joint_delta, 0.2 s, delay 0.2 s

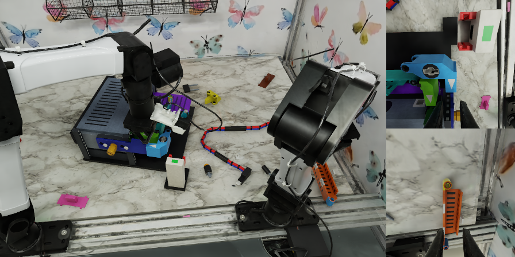R joints -48 71 47 -59 4 -45, 133 -469 96, 3 -13 -99, -6 -99 13, 26. L joints -58 108 96 -79 0 46, 184 6 155, 1 1 -100, -96 27 0, 23. Camera -307 -70 685, 69 -6 -72, -10 -100 -1

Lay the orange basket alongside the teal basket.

R465515494469477488499 L500500500500500500499
